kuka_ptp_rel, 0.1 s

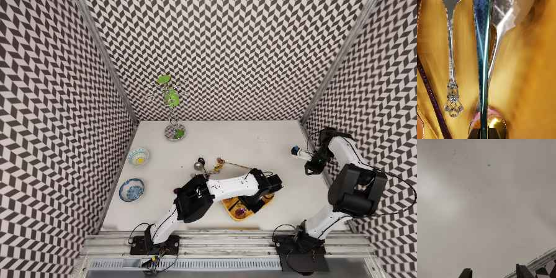R joints -20 98 79 -70 0 -70, 293 -409 116, 0 0 -100, 77 -64 0, 34. L joints -71 128 107 -70 0 -18, 148 -100 58, 0 1 -100, -79 -61 0, 5. Camera -120 73 871, 63 0 -78, 0 -100 -1

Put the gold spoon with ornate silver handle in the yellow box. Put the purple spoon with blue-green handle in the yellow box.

R: GRIP(34.9)
L: PTP_REL {A1 0.01, A2 0.03, A3 -1.07, A4 0.71, A5 0.10, A6 0.30}
L: GRIP(0.0)
